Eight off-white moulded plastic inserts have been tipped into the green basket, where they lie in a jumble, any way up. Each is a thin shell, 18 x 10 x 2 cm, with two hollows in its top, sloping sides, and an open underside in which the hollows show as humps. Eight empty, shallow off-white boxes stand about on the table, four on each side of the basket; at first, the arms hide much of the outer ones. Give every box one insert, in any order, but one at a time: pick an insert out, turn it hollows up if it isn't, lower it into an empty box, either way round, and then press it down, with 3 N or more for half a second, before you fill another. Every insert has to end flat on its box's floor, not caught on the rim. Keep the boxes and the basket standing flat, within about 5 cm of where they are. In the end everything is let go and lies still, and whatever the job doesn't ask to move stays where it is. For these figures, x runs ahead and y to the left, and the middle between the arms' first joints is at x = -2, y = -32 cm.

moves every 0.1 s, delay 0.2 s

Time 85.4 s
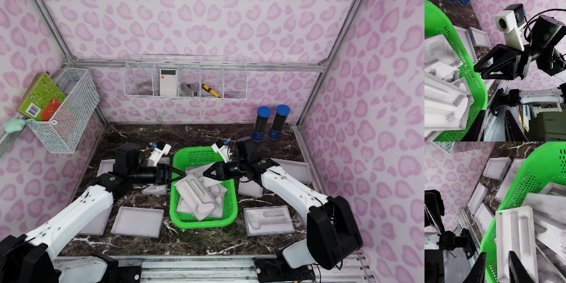C550 R496671348418556511553568551024 L476657340591535521541417462022

R525540483501495461500 L456522497500494535500
R526540484500495463500 L452524496499494537500
R524535486500496468500 L449525496498494538500
R522530489500496472500 L447527496497494539500
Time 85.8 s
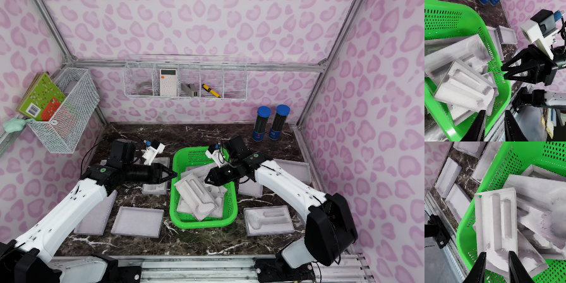C550 R498678344440579510568545557024 L465660342575559529566434463022

R519524491500497477500 L445526495495494539500
R517519493499497481500 L443523496496494539500
R514513494499498487500 L445519496496495537500
R512509495499499491500 L447516496496495535500
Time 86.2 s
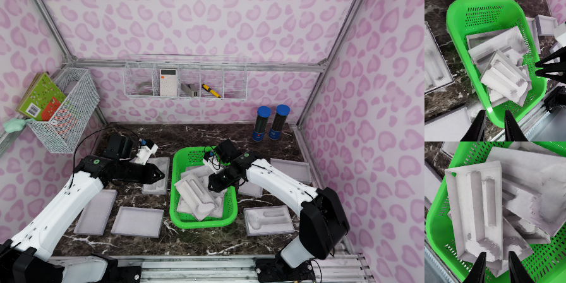C550 R502685343457590509574529560024 L452666344549581533587461469022

R509506494499499494500 L454513496496496531500
R507505493498499495500 L458510495496496527500
R506505493498499496500 L466507494496497521500
R506505493498499496500 L473504494497498517500
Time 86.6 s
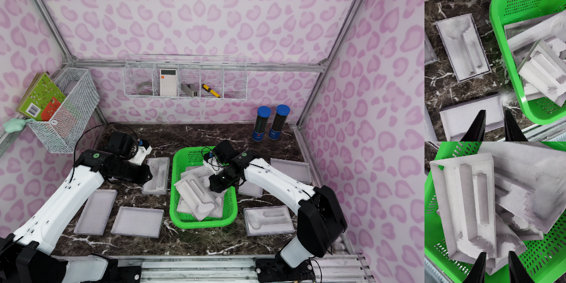C550 R503685343461592510575525561024 L440670345522592534595487473022

R505504494498499497500 L481502494497499512500
R504503495498499497500 L487501494497499508500
R503502497 L491500494497499505500
R502502498 L493500494497500504500
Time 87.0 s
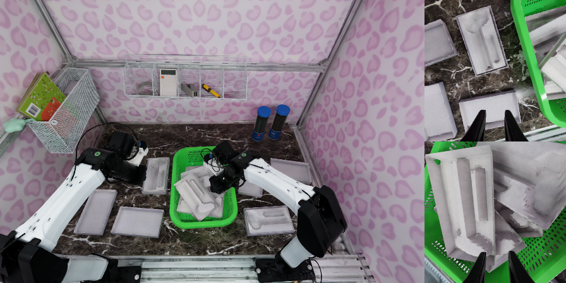C550 R504686342464593509576524561024 L435671345511594533597498475022

R500501500 L494499494497500503500
L495499494497500503500
L496500494498500502500
L496501496
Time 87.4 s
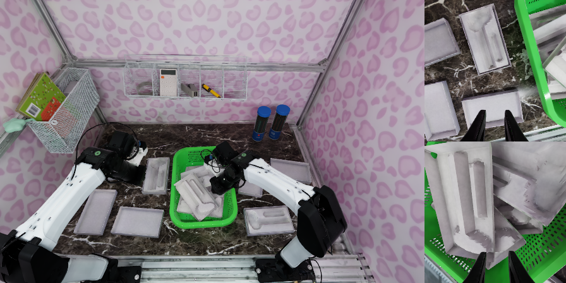C550 R505687341465593508576524561024 L435670345509594532597499475022

L498501497
L499500498
hold
hold
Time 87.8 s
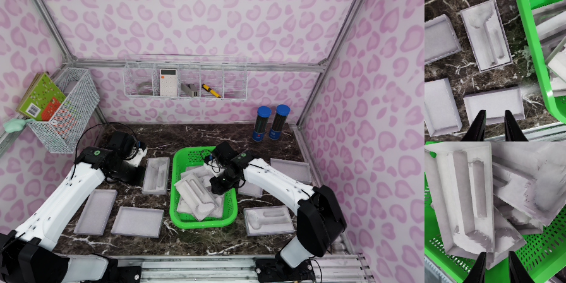C550 R505687341465593507576524561024 L434671344508595531597500475022

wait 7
R496509499500500504500
R492517498500499506500
R493519496499499506500
R493519495499500506500
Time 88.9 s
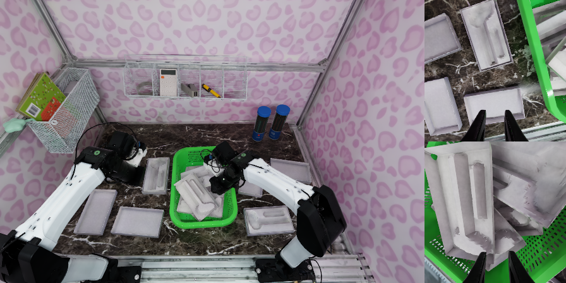C550 R504688342463593508575524562024 L434671343508595531597500475022

R491517497500500507500
R492515497499500507500
R493513497499500507500
R493511498500500507500
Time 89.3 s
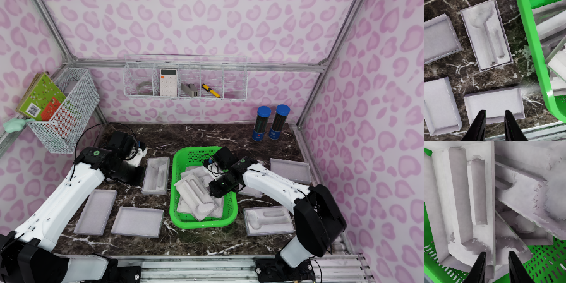C550 R502694341459591508573527562024 L434670343508595531597500475022

R494513497499501506500
R496511496499501505500
R495509498499501505500
R495510498500501506500
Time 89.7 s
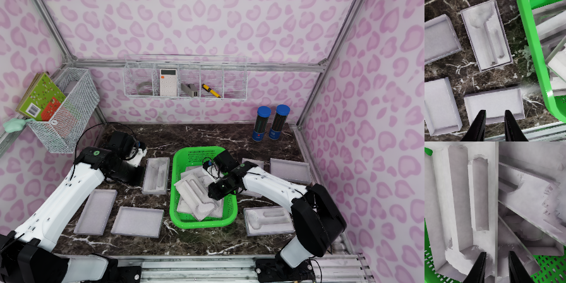C550 R501696341455589509572530563024 L434670343508595531597500475022

R495511498500501506500
R497510497499501505500
R497506498499501504500
R498504498499501503500
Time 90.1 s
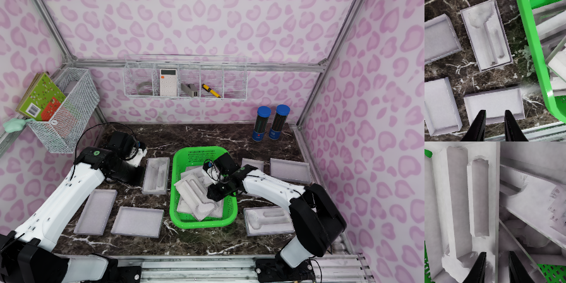C550 R499699341451587510571532563024 L434670343508595531597500475022

R500504497
R502506495497501501500
R502506495497501500500
R502505495
